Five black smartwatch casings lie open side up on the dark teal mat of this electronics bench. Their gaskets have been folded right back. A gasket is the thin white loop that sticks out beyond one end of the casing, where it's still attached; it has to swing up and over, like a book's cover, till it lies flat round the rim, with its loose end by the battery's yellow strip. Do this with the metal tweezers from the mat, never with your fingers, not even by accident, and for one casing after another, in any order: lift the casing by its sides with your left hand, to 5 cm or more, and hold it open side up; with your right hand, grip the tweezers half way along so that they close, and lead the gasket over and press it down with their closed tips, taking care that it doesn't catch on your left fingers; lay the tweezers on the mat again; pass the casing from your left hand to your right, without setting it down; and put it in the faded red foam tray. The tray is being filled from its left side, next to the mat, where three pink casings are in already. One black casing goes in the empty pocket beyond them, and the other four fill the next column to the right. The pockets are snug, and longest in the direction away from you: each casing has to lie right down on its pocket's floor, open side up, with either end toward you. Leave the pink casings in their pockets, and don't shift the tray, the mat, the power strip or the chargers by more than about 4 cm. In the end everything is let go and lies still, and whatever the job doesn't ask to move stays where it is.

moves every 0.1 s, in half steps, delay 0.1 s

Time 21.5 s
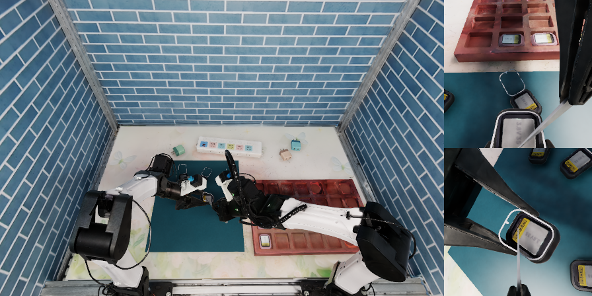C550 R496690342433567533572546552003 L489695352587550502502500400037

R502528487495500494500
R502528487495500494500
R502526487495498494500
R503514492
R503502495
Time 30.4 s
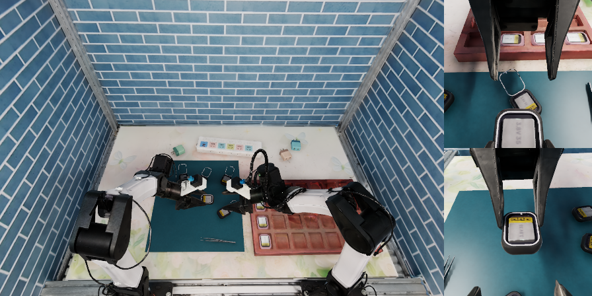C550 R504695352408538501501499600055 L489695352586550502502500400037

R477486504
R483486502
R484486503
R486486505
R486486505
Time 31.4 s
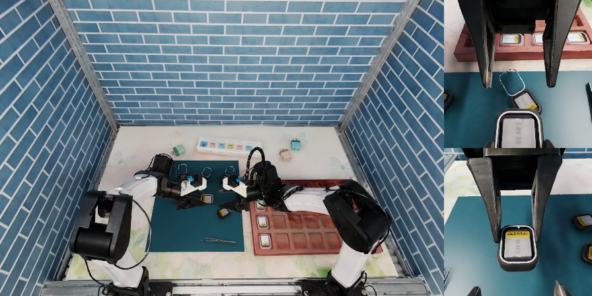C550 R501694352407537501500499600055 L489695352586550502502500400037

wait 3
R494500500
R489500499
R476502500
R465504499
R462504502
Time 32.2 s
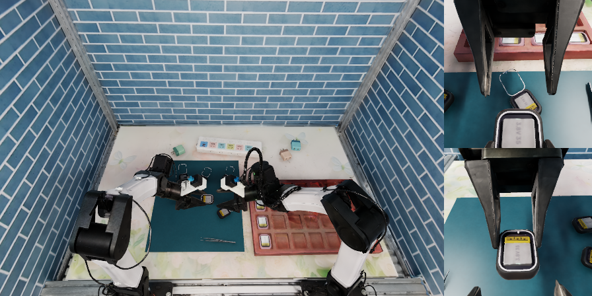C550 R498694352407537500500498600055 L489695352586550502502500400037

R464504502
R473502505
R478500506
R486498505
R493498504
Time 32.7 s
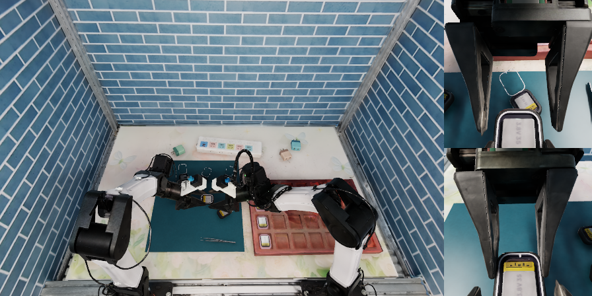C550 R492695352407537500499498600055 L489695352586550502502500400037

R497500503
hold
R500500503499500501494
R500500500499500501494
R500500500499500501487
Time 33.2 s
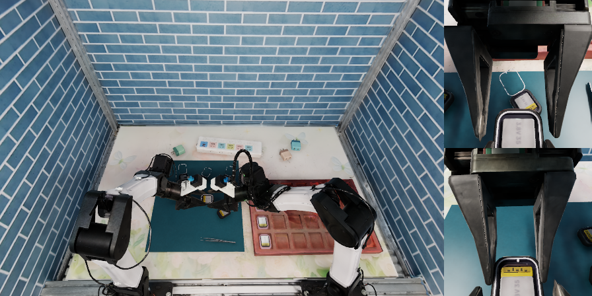C550 R491695352407537501500499600050 L489695352586550502502500400037

R500498500500500500487
R501500499500500500487
R501500499500500500487
R501500501500500500487
R503500500500500500487
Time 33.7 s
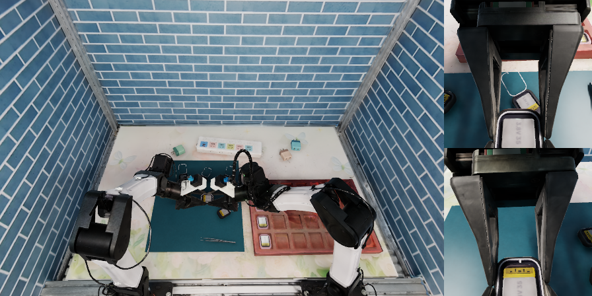C550 R491695352407537501500499600036 L489695352587550502502501400037

R501500499500500500494
R500500500500500500494
R501500501500500500494
R500500500500500500504
R500500500 L500502500499500501520
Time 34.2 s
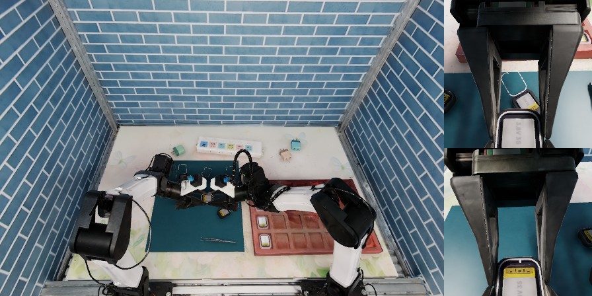C550 R491695352407537501500499600036 L489695352587550502502501400037

L500502500499500501520
L500500500499500501513
hold
hold
L501500504
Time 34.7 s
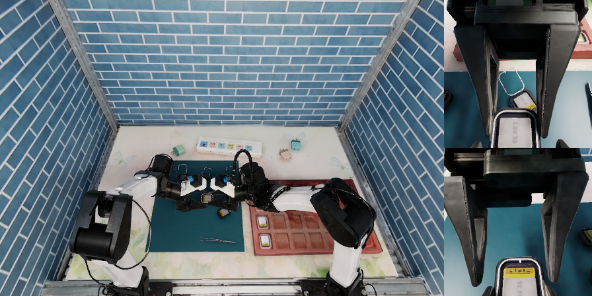C550 R491695352407537501500499600036 L489695352586550502502499400056

L500500506
L500500506
L491498505
L481496503
R510500499 L460494500
R518500500 L445494498500496500500
R535502501499506499500 L465502488500488500500
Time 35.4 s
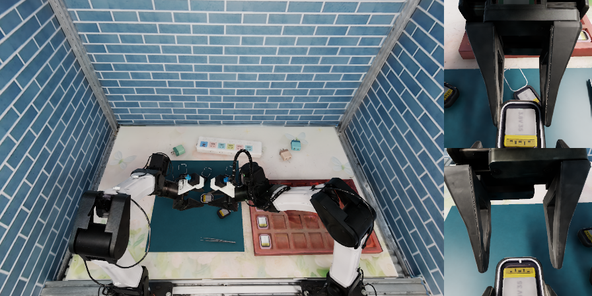C550 R491695352407537501500499600036 L483694353586551505505501400056

R549502502499512499500 L493512477497480497500
R558494505499526499500 L530522468497468497500
R553482512501538501500 L550524478500458497500
R548476519504548502500 L560526495501448499500
R548478527503554503500 L557522513504440499500
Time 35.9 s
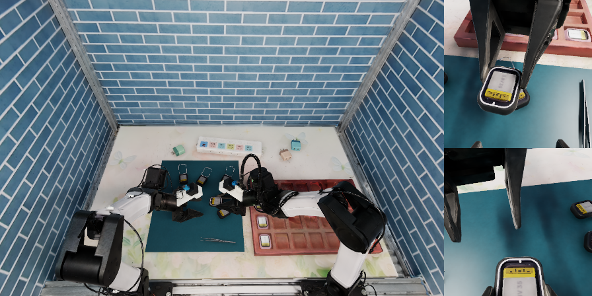C550 R500698352409540510512502599036 L487698344585551513517497401056

R549480529501556501500 L552518526506434498500
R551482530501558501500 L548512533509432495500
R549482526501558501500 L532500539510440494500
R549482526501558501500 L517492541512448492500
R552484526501558501500 L502486541512460495500
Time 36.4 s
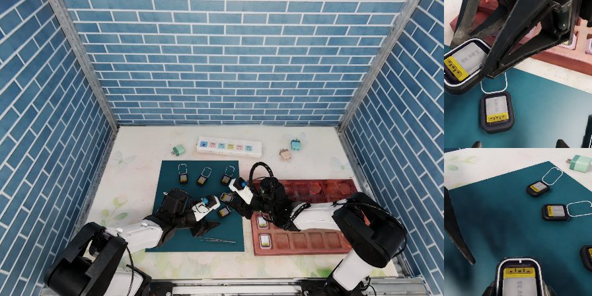C550 R510698355420544540546503589036 L499705341577553535543497410056

R555484526501560501500 L494490532510472496500
R557486525500560500500 L491496524506482498500
R558488523500560500500 L490498516506486498500
R561490524500562500500 L494500511504490499500
R567498521497562497500 L492502509506492500500
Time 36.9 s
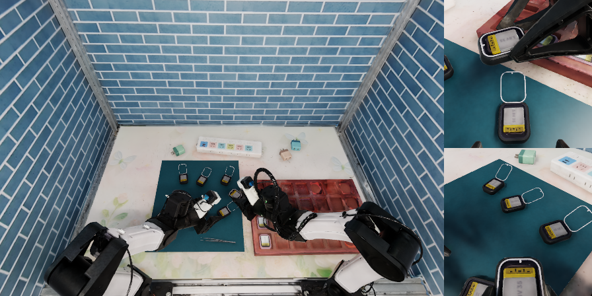C550 R518697358437544564572503569036 L499703344574551544552498415056

R571504517496562496500 L494504505504494499500
R574506517496562496500 L497502503
R574506514496562496500
R576508513495562494500
R576504513496562496500
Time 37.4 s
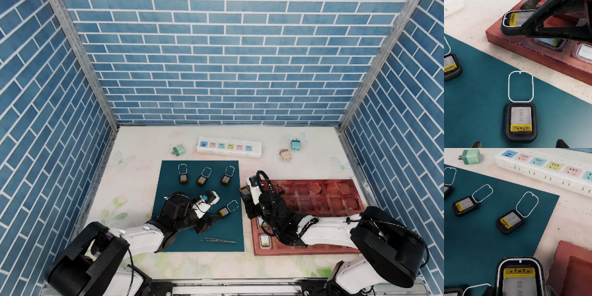C550 R528699361463548579591502541036 L498703345573550548555500416056

R573496513499562496500
R554486513501548499500
R547488511503544497500
R545494511502540496500
R539498508502534496500
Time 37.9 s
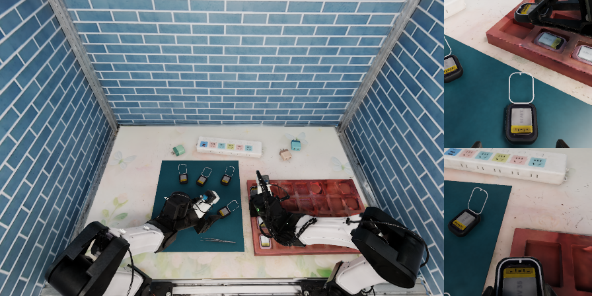C550 R536699363484550585599502517036 L498703345573549548555500416056

R532508506500526494500
R524514503500518494500
R518514503500512494500
R514510504502510496500
R511508506503508497500
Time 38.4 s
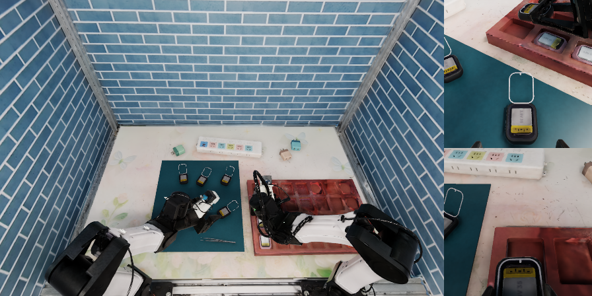C550 R540702364494551586600501507036 L498703345573549548555500416056

R511508506503508497500
R509502508504508499500
R510496505506506500500
R510492505506506500500
R510492505504506499500
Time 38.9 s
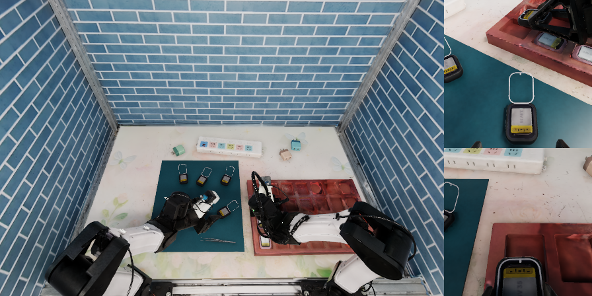C550 R540704364495551586600501506036 L498703345573549548555500416056

R511494504504506499500
R511494504503506497500
R510496502503506497500
R508496501
R506498500
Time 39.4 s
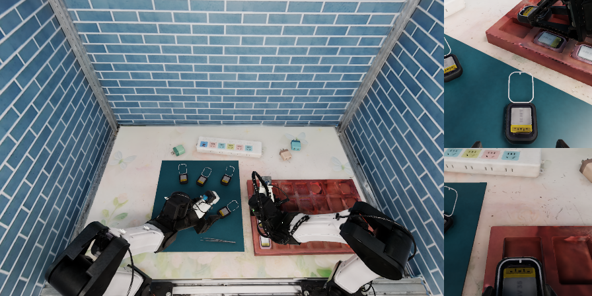C550 R541703364497550586600500504036 L498703345573550547555500416056

hold
hold
hold
hold
R498504504 L504506502
R499506508 L507514505
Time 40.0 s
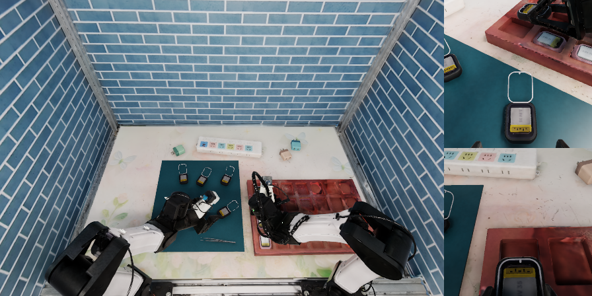C550 R541703364498550587600499503036 L498704345573550547555500416056

R497516521 L515528511
R495522537 L522534515
R492524545 L526534520506498498500
R483520547 L527526527510498496500
R479514537504494504500 L521510532513496494500
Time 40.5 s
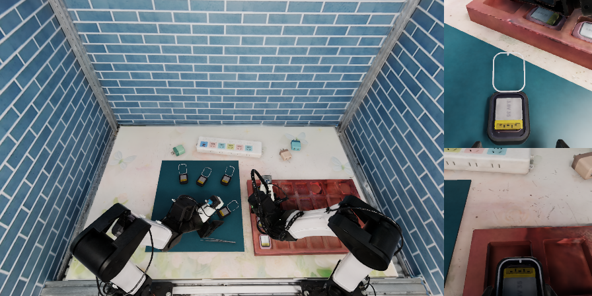C550 R543708368502551586600497500036 L501714344572555542552496415056

R477512528504494504500 L519498537515494492500
R480510520504494504500 L516490534515494492500
R483508517502494506500 L514494528510494494500
R486504515502494506500 L508496525507494496500
R485502513501494504500 L506496522506494498500
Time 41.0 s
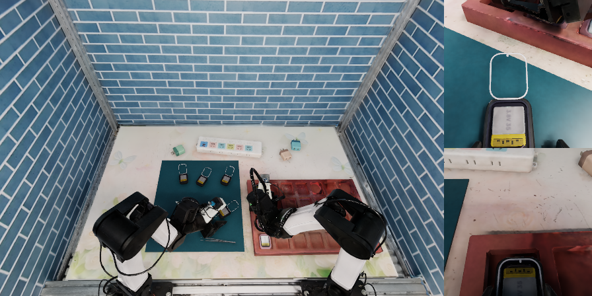C550 R542712372502551586600498499036 L504717346574551544552499414056

R485500510501494504500 L503496519503494500500
R487500509501494501500 L502496517503494500500
R488500508501494501500 L500498516503494500500
R488500508501494501500 L500498516503494500500
R488500508500494503514 L500496516503494500494
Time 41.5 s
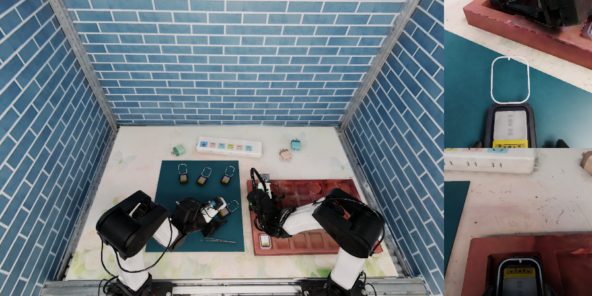C550 R541712372501550587600499500036 L504717347574551545552500415056

R490500506500494503512 L501496513501494499494
R493500504500496503508 L499498508500496500487
R494502500 L501498504500498500487
L501498501501500499487
L501498501500500500487
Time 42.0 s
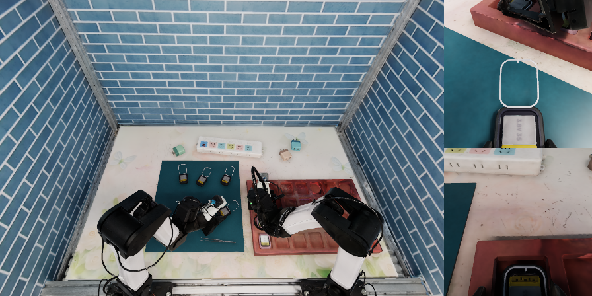C550 R540712373498550587600500502048 L504717348572551547554500416038

L501498499500502500487
L500498500500502500487
L500498500500502500494
L501498499500502500494
L500498500500502500494
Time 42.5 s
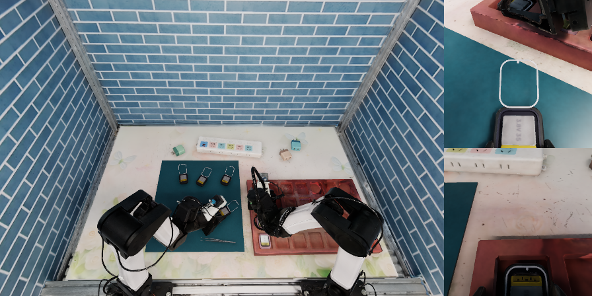C550 R540712373497550587600500503048 L504717348572551547554500416037

L501498499500502500504
R503492500 L500486497
R503484500 L500472497
R503460497 L499438499
R503436497500500497500 L500406500
R495426488500490497500 L493400501503510497500
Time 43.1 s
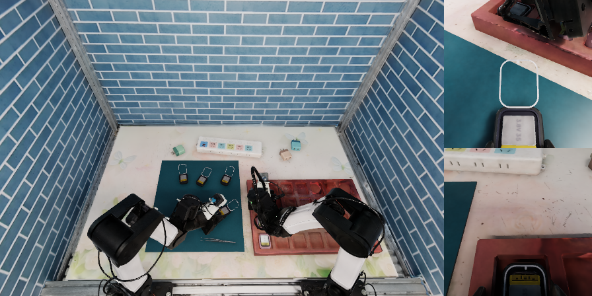C550 R540710373498550586600500503048 L504712348573551546554500416037

R489434478500482497500 L482418497499518501500
R484466458495468494500 L462466496493532507500
R480492441491456490500 L452492491491546511500
R476510428488448487495 L451502487492558509500
R469512423491444487495 L456498480496566504500
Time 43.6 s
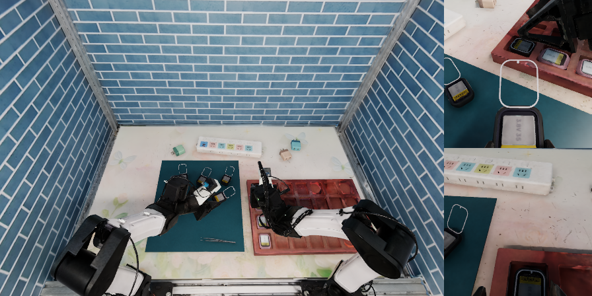C550 R539700368485550585598499518046 L497696354578550538543502410037

R462506424494440490495 L462500475496570501500
R461504425492440491500 L461500468494570500500
R461502425493440493500 L473500463495558497500
R459502424493440493500 L480500456493548495500
R462508418492438491495 L493502450493532495500
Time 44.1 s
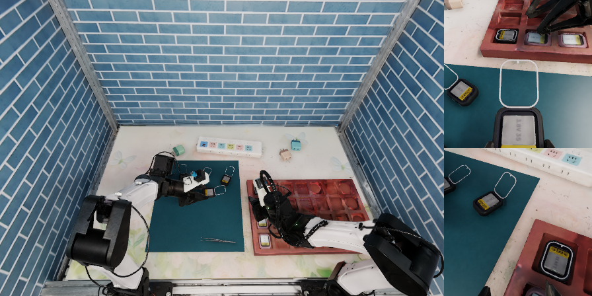C550 R533700357461554574587497549041 L489695357584553511511503401037

R463510416492438491495 L500500460492520494500
R464510414492438491495 L502498472495512494500
R466512413492438491500 L503496482495508494500
R466512413492438491500 L502496487496504493500
R469512410492436491500 L503494492496504493500
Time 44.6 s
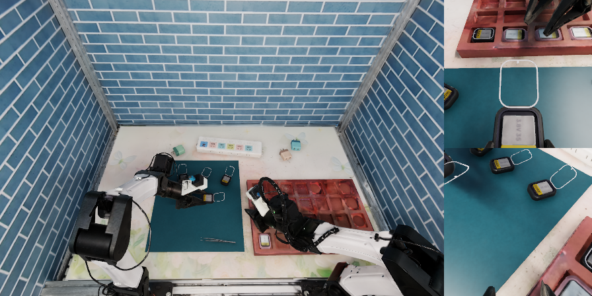C550 R527700346441558556566495575034 L489695353585553504503502400037

R470512409492436491500 L502496493496502496500
R472512408492436491500 L500500494
R471510410492438491494
R472504418492444494494
R474496432495452497500
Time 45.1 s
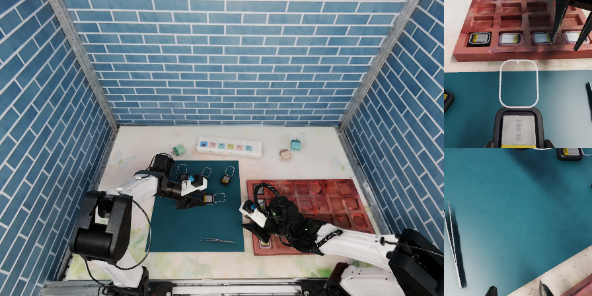C550 R523703333430564532538496592029 L489695352586551502502500400037

R475490442496458498500
R479490449497464500500
R480492453496468498500
R484496458496472498500
R485498459494474500500
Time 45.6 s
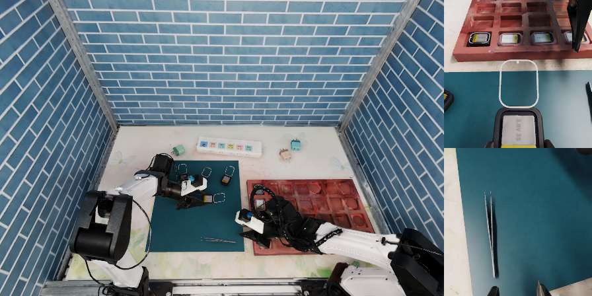C550 R520702326426565518521496598029 L489695352586551502502500400037

R489498467494480500500
R489498467494480500500
R489496467494480500500
R489494470494482500500
R490494474494486500500
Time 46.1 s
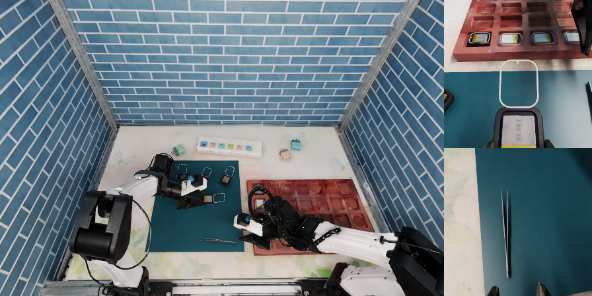C550 R519703324425565512514497599029 L489695352586551502502500400037

R491494478497488500500
R493496480497490500500
R494496481496492501500
R495496483496492501500
R495496486496494501500
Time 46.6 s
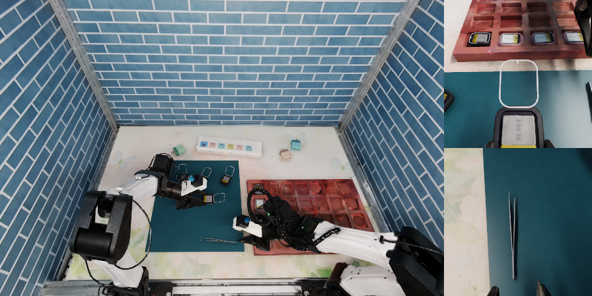C550 R518703322425566509510498599029 L489695352586551502502500400037

R496496490
R498496494
hold
hold
hold
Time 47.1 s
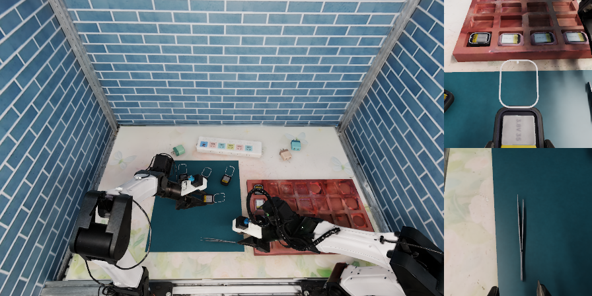C550 R518702320425566506508499600029 L489695352586551502502500400037

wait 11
R493504504
R484510503
R463522506
R446538508
R433546514
R425544521504508502500
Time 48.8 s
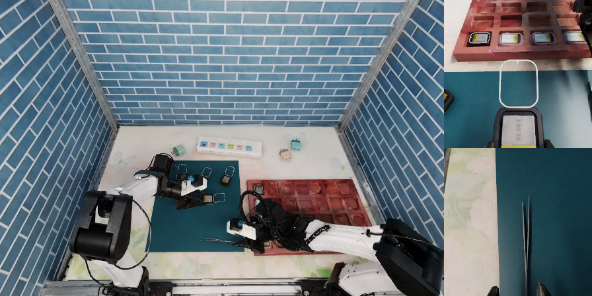C550 R511707319426567503505501600029 L489695352586551502502500400037

R428536524504508504500
R432530526505510506500
R448526522505510506500
R461526519504508504500
R475524514503506503500
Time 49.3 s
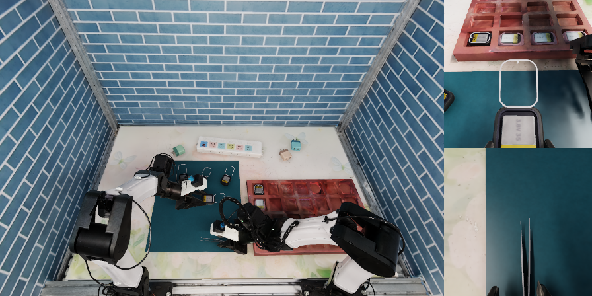C550 R501714321426567505506500600029 L489695352586551502502500400037

R484522512503506503500
R491520508
R494518505
R497516505
R500516503
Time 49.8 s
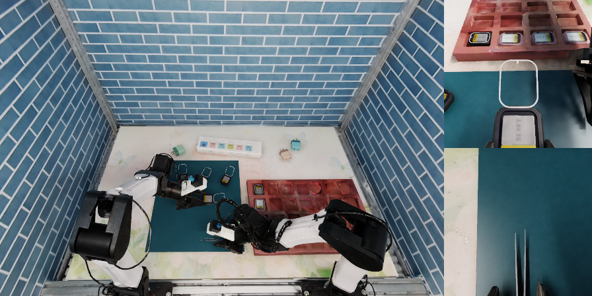C550 R498715323424565506508499600029 L489695352586551502502500400037

R501516501500504497494
R501518501500504497494
R503518503500504497487
R504516502499502496487
R504510502500502497489
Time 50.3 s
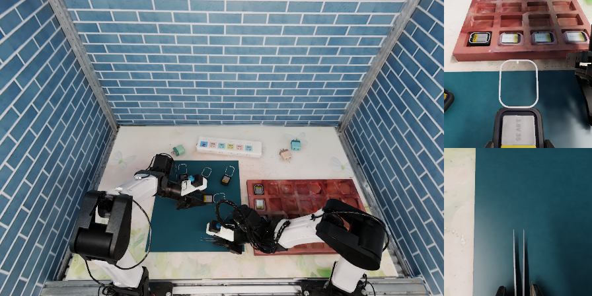C550 R497717323425565508509499600012 L489695352586551502502500400037

R503504500499500499492
R503504500499500499494
R503504497
R501504499
R501504499
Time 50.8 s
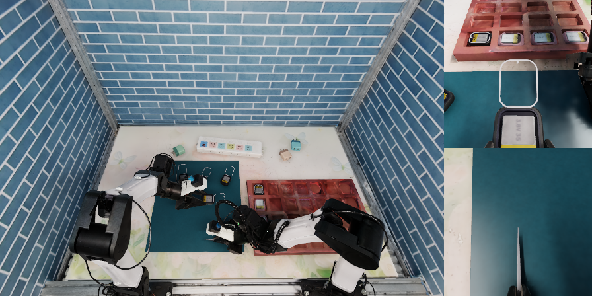C550 R497717323425565508509498600003 L489695352586551502502500400037

R501504499499500499504
R501504499
R501504499
R501504499
hold
R501492499
R501480499
R503448497
R504418499
R508400501496508504500
R510398505493516507500
R522430504483526505500
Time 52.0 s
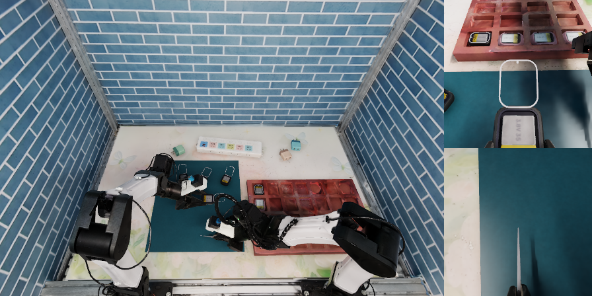C550 R498707323425565508511500599003 L489695352586551502502500400037

R531456508477536501500
R533468511473542503500
R538470512471546504500
R540472512470546505500
R542474511470548505500
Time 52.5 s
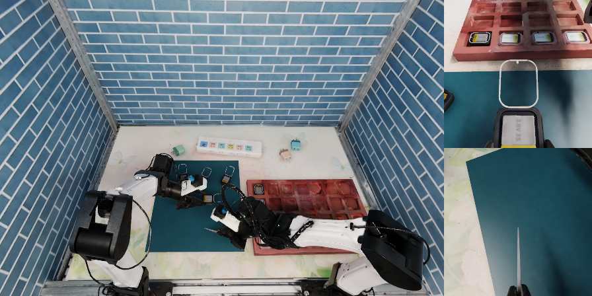C550 R502699324426566515533516593003 L489695352586551502502500400037

R540474512470548505500
R543474515471550507500
R543476515471550507500
R544478517470550505500
R546478518470550505500
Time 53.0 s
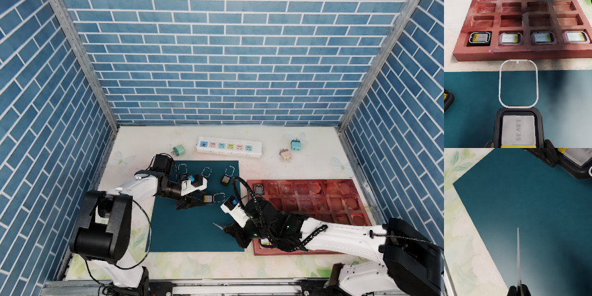C550 R507696325429567522555534576003 L489695352586551502502500400037

R546478518471550504500
R534476526478542506500
R521478532486534505500
R510476539491526505500
R502474533497518505500
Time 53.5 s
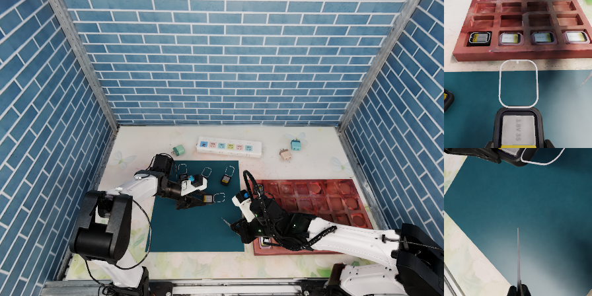C550 R512695328434570527570545556003 L489695352586551502502500400037

R498476528501512504500
R497482527503508503500
R495482528504506502500
R494480532504504502500
R493478528505502503500
